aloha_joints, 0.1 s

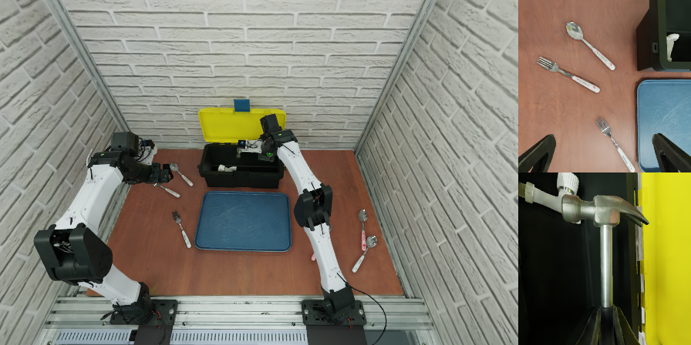R joints 22 144 151 -60 -4 -67, 571 -69 172, 53 29 -80, 85 -10 52, 14. L joints 4 93 89 -58 9 2, 397 306 217, 46 -13 -88, -3 -99 12, 90. Camera -121 -58 895, 62 -1 -78, 0 -100 1
[0.075, 1.627, 1.553, -1.013, 0.151, 0.034, 0.97, 0.378, 2.512, 2.641, -1.048, -0.070, -1.172, 0.15]

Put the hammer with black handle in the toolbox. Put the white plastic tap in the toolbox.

[0.075, 1.627, 1.553, -1.013, 0.151, 0.034, 1.00, 0.378, 2.567, 2.619, -1.002, -0.070, -1.183, 0.00]
